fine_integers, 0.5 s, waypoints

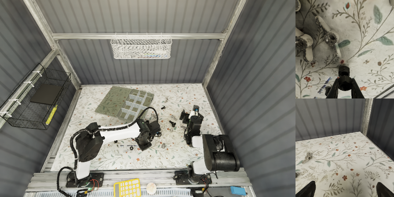R 370 -353 110, 94 -24 -26, -25 -97 -4, 94. L 174 -24 40, 0 0 -100, -88 -48 0, 20. Camera -124 -50 874, 63 -1 -77, -2 -100 -1
37050,-35287,11031,23726,-3403,18297,9400,17364,-2352,3955,-27018,15998,88,2029

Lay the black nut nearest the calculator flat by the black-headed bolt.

37051,-35290,11053,23720,-3411,18308,9400,17520,-2302,2946,-27077,16034,36,0
